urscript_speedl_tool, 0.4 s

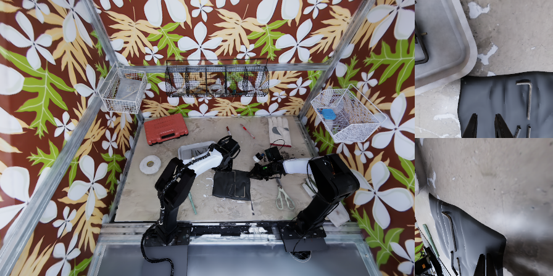R 216 875 405, -68 73 8, 72 69 -9, 0. L 67 821 424, 9 97 24, 98 -5 -17, 19. Camera 892, -1 79 61, 100 2 0

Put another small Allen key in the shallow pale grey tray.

speedl(in_tool([-0.001, 0.003, 0.000, 0.00, -0.01, 0.01]), a=5) # right
rq_move(255) # right
speedl(in_tool([-0.157, 0.094, -0.017, -0.08, -0.06, 0.40]), a=5) # left
rq_move(201) # left
